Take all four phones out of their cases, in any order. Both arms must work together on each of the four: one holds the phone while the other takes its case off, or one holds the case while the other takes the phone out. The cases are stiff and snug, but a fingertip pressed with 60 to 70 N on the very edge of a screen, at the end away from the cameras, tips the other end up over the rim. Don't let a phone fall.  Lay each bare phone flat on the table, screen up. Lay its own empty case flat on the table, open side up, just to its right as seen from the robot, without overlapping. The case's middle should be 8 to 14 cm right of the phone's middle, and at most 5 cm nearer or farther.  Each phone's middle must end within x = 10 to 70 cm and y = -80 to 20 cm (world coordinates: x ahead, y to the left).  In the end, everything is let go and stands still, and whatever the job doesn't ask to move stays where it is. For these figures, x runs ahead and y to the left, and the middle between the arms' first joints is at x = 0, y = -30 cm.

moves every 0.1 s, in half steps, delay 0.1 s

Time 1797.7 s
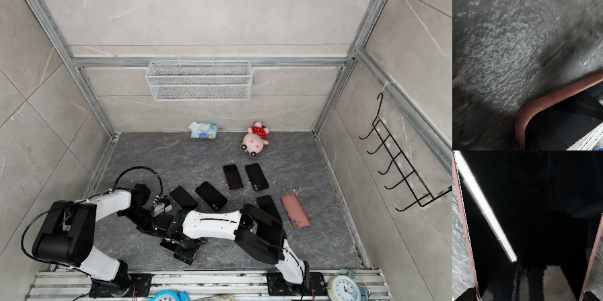C550 R470715308500600499538501592072 L439717321550583474577444470009

R523534491497500488500 L500552488503508505493
R523534491497500488500 L500552488503508505493
R523534491497500488500 L500550488502508503493
R523534491497500488500 L500550488501508502493
R523534491497500488500 L500548488501508502493
R523534491497500488500 L500546488500508500493
R523534491497500488500 L500546488501508502493
R523534491497500488500 L500548488501508502493
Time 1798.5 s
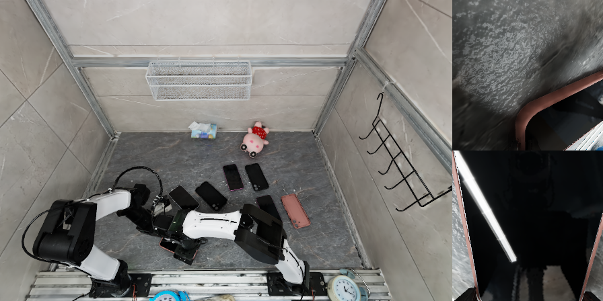C550 R470715308500600499538501592072 L439717321551582473576443470008

R523534491497500488500 L499548487500508504493
R523534491497500488500 L499548487500506504493
R523534491497500488500 L499548487500506504493
R524536493497500488500 L499548487500506504493
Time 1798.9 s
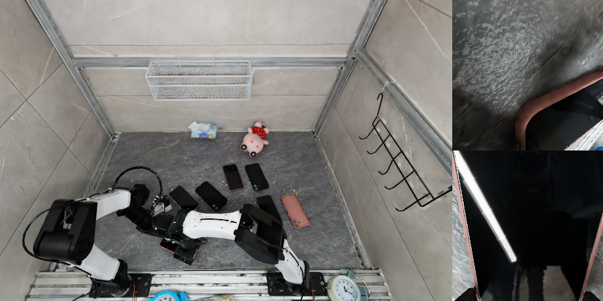C550 R470715308500600499538501592072 L439717321552581473576442470008

R523536491497500488500 L500548488502506503493
R523534491497500488500 L500548488500506504493
R523534491497500488500 L500548488502508503493
R523534491497500488500 L500548488502508503493
R523534491497500488500 L499550487501508502493
R523534491497500488500 L500550488501508502493
R523534491497500488500 L500550488501508502493
R523534491497500488500 L500550488502508503494
